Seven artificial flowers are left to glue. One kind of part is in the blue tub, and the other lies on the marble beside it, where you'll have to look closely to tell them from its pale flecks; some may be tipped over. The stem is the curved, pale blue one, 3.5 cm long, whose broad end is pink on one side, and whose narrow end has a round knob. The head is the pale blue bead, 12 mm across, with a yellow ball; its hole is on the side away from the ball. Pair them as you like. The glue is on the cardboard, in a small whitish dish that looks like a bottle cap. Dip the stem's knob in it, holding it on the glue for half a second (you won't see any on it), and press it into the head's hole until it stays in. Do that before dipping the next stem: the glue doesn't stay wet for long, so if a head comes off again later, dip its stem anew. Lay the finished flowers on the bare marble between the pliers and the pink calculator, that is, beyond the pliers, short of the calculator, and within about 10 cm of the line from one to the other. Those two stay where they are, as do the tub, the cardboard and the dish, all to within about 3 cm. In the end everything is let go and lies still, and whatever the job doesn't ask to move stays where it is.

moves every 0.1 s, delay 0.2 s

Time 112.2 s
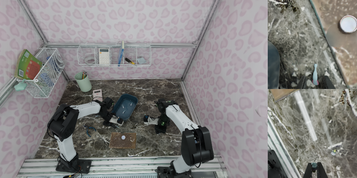C550 R539706322479595476533530590009 L469724342545587480462498407029

hold
hold
L499501500500500500471
L499501500500500500471
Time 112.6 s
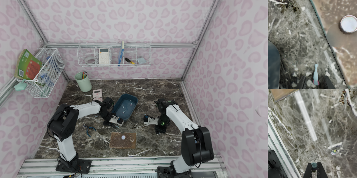C550 R539706322479595476533530590009 L469725343545587480462498407029

L499501500500500500488
L500500499500500500494
L500500499500500500494
L500500500500500500494
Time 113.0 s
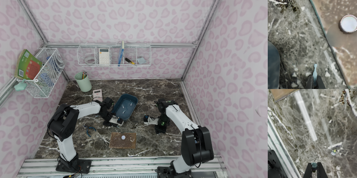C550 R539706322479595476533530590009 L469725343545587480462498408008

L499493500
L500485500
L500476499
L500467500
R492492501 L506461494507499502494
R484485502 L511459485513498505494
R463481505 L516464471518496509494
R445483505 L516473463521493513494
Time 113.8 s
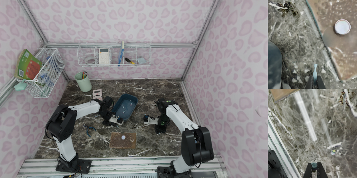C550 R538704324479595478533528590009 L470717340543588482461500408008

R433491504496501500491 L515488465523489514494
R430496504495504501491 L515496472526486514494
R442499503496506501491 L510505489524484511494
R453499503497506501491 L506510503521484507494
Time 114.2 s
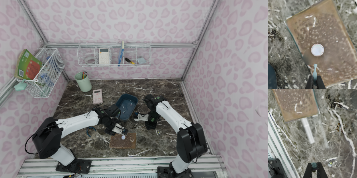C550 R522700327481596479528526592009 L476713324531595495456510411008

R473500501497506501491 L502505514516486502494
R485500500498504501491 L502498517511489499494
R493501499498503501491 L504493515508492497494
R495501499 L505493511506494497494
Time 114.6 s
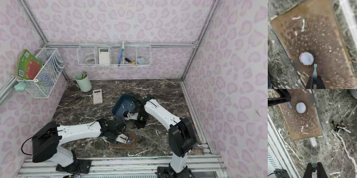C550 R508699328480595478532528591009 L477717320520597513462520410008

R495501499 L504493509504495497494
R495501498 L504494507504496498494
R495501499 L503494505503497498494
R496500499 L503494504502498498494
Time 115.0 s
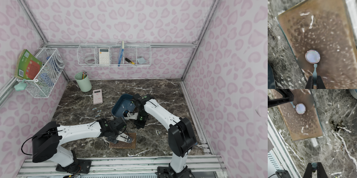C550 R508699328480595477533528590009 L477717322521596517465523409008

R497500500 L503495502
L503495501
L503495501
L502496501
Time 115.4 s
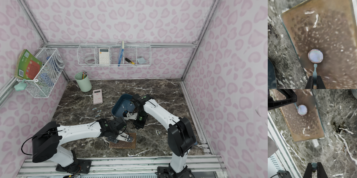C550 R507700327479595476533530590009 L477717323521596519467525409008

L502496501
L502497500
L502498500
L502499500
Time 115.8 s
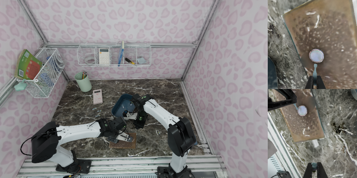C550 R507700328479595477533529590009 L477716323521596519468525409008

L502499500
hold
hold
hold
hold
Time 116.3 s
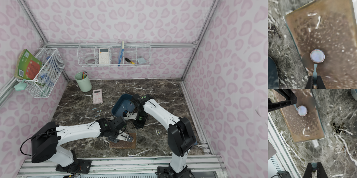C550 R507700328479595477533529590009 L478715323522596519468526409008

L502502501
L503504501
L503508501
L502513501
L501515500
L498518499
L496520497498501503494
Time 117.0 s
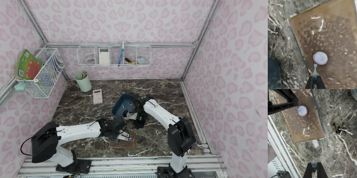C550 R507700328479595477533529590009 L479715324524595520468528409008

L494520496498501503494
L493521495498501504494
L493521495498501504494
L493519496498501504494
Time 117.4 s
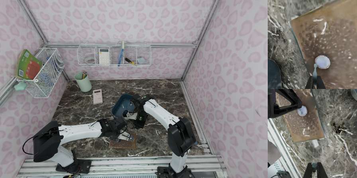C550 R507700328479595477533529590009 L480717324525595521468529410008

L492517496498500504494
L492515496498500504494
L492515496498500504494
L491515495498501504494
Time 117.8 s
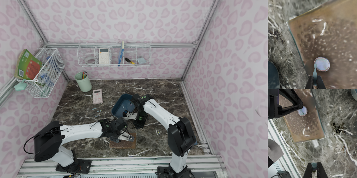C550 R507700328479595477533529590009 L481718324525594521468529410008

L491515495498501504494
L492513496498500504494
L496508498
L499503500
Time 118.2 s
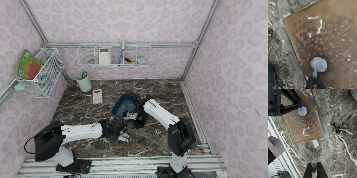C550 R507700328479595477533529590009 L479721323523595520468526409008

L499502500
L499502500
L499502500
L499502500
L499502500
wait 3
L499494500
L499486500
L499477500
L500468500
L500462504501503490494
L501459508503506480494
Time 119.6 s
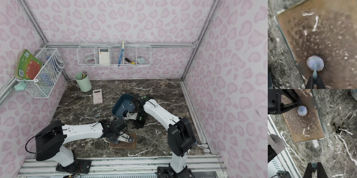C550 R507700328479595477533529590009 L478720323521596519467525409008

R497500501 L500461512504509470494
R494500502 L501468516505511465494
R489501503 L508473518507514462494
R486502503 L515471520510515459494
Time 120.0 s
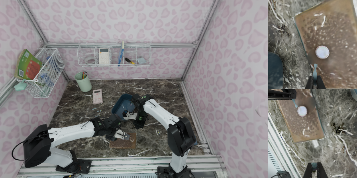C550 R506699328479595477532529590009 L475713326536591519469531410008

R484502503 L521467521513516456494
R484501504 L524463521515516454494
R484501504 L529459519517516452494
R485501504 L532459516519515452494
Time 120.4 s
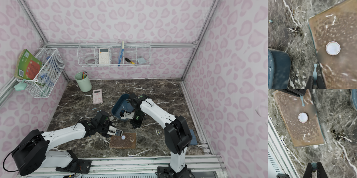C550 R502700329479595477531529590009 L473713331564575519476542412008

R485501504 L531460510517513460494
R485501504 L529457506516510468494
R488501503 L524453506515507475494
R491501500 L518460504512505481494
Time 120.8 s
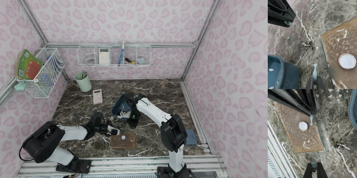C550 R495700332478595478531528591009 L480712335588544517487557419008

R497501498498502498491 L511472502507503487494
R499501497 L508479500505503491494
R501501497 L505483499503502494494
R502501497 L504486498502502495494
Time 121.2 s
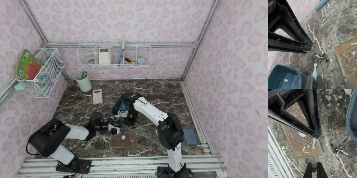C550 R493700332478595478532528591009 L483706337593532518493564424008

R502501498 L503488498501502496494
R502501498 L503488498501502496494
R502501498 L503489499501502497494
R502500499 L502491499
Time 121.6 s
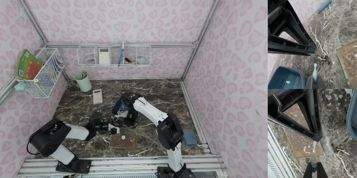C550 R493700332479595477533529590009 L483704337594529518494565424008

R501500499 L502492500
L501493501
L501496502
L501498502
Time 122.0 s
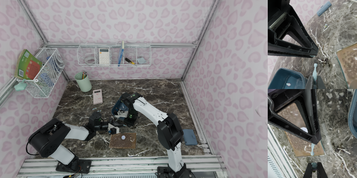C550 R493701332479595477533529590009 L484702336595527517494566425008

L500499502
L500499502
L500499502
L500499502
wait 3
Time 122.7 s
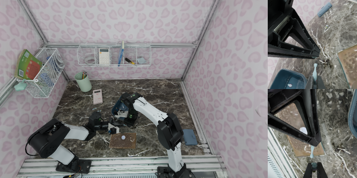C550 R493701332480595477533529590009 L484702336595527517495566425008

hold
R499500499
R497500498
R497500498
R498499499
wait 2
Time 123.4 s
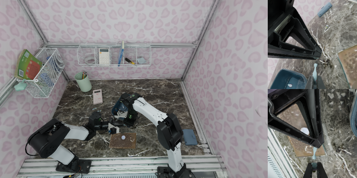C550 R492701331480595477533529590009 L484702336595527517495566425008

hold
R497500502
R495500503
R494501503
R494501502
R493501503501500501491 L501500499
R493499504502500502491 L501499498
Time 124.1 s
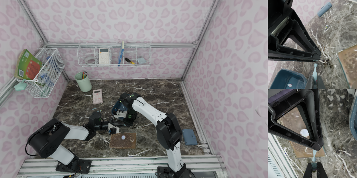C550 R491701331480595477533529590009 L484702336595527517494566425008

R488498506503500505491 L503497497501502499494
R483497509504499507491 L506496495501503498494
R471494515507499512491 L509493490502506497494
R461491520510498517491 L512489484503509495494
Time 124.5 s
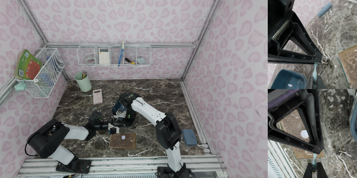C550 R491701332480595477533529590009 L484702336595527517494566425008

R452487525512497522491 L514486480503512494494
R441482531515497527491 L516482475504515493494
R442482530515497527491 L516482475504515493494
R443482530515497527491 L516483476504515493494
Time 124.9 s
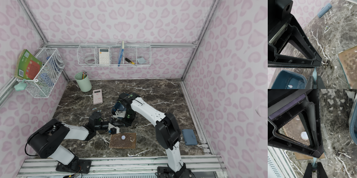C550 R490701332480595477533529590009 L485701336595527516494567426008

R458488523511498520491 L512488483503511495494
R473494516507499513491 L508493490502506497494
R488498508503499506491 L504498496501502499494
R503501500499500499491 L499503502499498501494
R502501500 L500502502
L500502501
L500502501
L500502501
L500502501
L500502501
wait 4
R499499500500500501514
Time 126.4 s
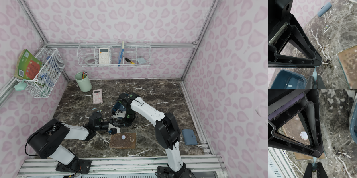C550 R490701332480595477533529590009 L485702336595527517494566425008

R499499500500500501514
R499499500500500501512
hold
hold
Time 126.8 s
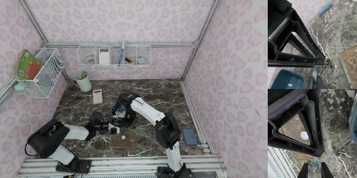C550 R490701332480595477533529590022 L484702336595527518495566425008

hold
R500499500
R501500499 L499500499
R506499498 L497500499
R510499496 L494500500
R516499493499508498500 L482501503496500502494
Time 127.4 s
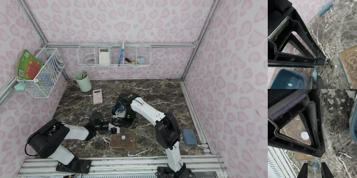C550 R490701332480595477533529590022 L484702336595527518495566425008

R520496493498516497500 L470502506491498505494
R524493494497527495500 L457505512486497507494
R526493496497535494500 L451509513482497509494
R528496496496540492500 L448515514479498511494
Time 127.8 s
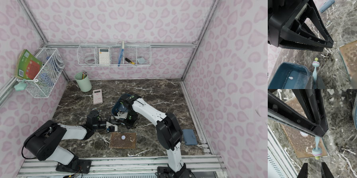C550 R494702330480595476543531585022 L477701340593531521498562421008

R529499497495542491500 L447519510477498511494
R528500498495543491500 L448521507477499510494
R530501499495544491500 L449523505476499510494
R530501499495544491500 L450526504475498509494
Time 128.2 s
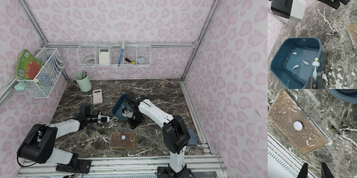C550 R502702329479595477574531560022 L459703352587543526501549413008

R530501500496544491500 L451523503475497508494
R530501500496543490500 L452522504476495508494
R530502500495543490500 L452522505477494508494
R531503500495544490500 L452524507477492509494
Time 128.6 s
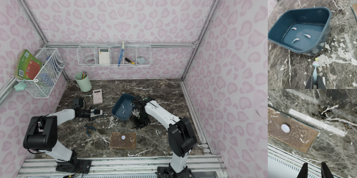C550 R510703328477595480593527523022 L442709360580556523506531405008

R532503500495544490500 L451524508477491510494
R532503499495544490500 L453527508477489510494
R531503500496543490500 L454529508477488511494
R531504499495543490500 L467528501479489509494
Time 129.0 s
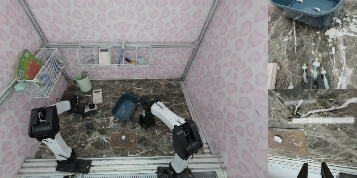C550 R518704328476595482597521486022 L427714368572565522514518403008

R531504499495544490500 L478526496481490507494
R523503499497532492500 L490517490486493504494
R516502499499520493500 L495510490489496502494
R509501499500510495500 L498506491492498500494
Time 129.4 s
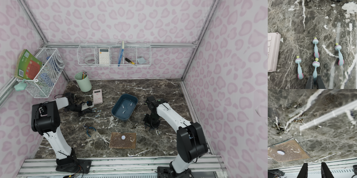C550 R526705328475596485582512443022 L416722372562576519524505403008

R508501499501505495500 L499504491493499499494
R508501498501503496500 L500504491494499499494
R508501498501502496500 L500504491494499498494
R507500498501501496500 L500503492495500498494
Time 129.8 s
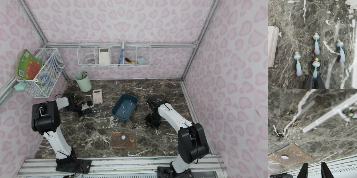C550 R526706328476596486577511438022 L416723371561577519526503403008

R505499499501501497500 L500502494496500499494
R503500499 L500500497
R502500498
hold
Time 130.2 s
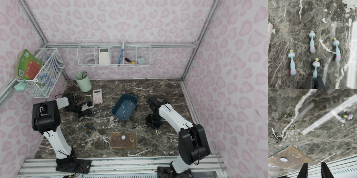C550 R528705328478597488577509437022 L416724369562577515526498404008

hold
hold
R502495499498506500500 L500500501501500500515
R504491499497513499500 L500500501501500500515
R509491499494524498500 L500499500501500500512
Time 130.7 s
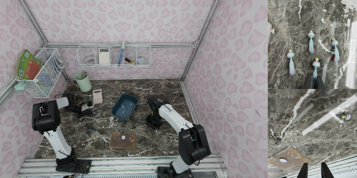C550 R528706328479597488577509436022 L416724369562577515526497404009

R514491501493532497500 L499498500
R517496502492538497500 L497488500
R518500502491540497500 L494478499
R519506500491541497500 L499473500498494502508
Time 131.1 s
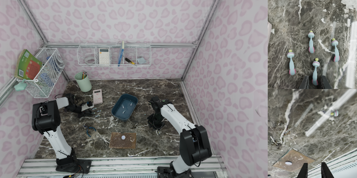C550 R532704328479597488557502418022 L416724369562577515527497404021

R520511498490541497500 L505471500496489504508
R519515499490541497500 L519468502492480507505
R518517502491541497500 L530467504489473509500
R516522504491540497500 L538470506487468509500
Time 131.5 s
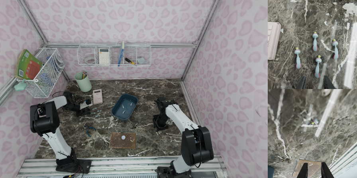C550 R540707327479597487520492402022 L415717370558579518534496406029

R515526504491540497500 L538474508487463509500
R510525504492532498500 L536478510489460509500
R505523504494524498500 L536477514491458509500
R501517504496516499500 L537473520496457509500
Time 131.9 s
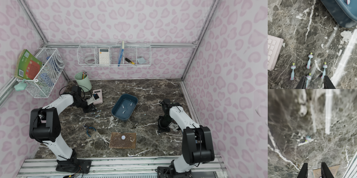C550 R545713328478597488482484403022 L430709370545587519557488419029

R500513503497512500500 L537471523499456508500
R499511502497508501500 L537474521500455507500
R500510501496506501500 L537479520500455507500
R499508500496504501500 L536488519500454506500
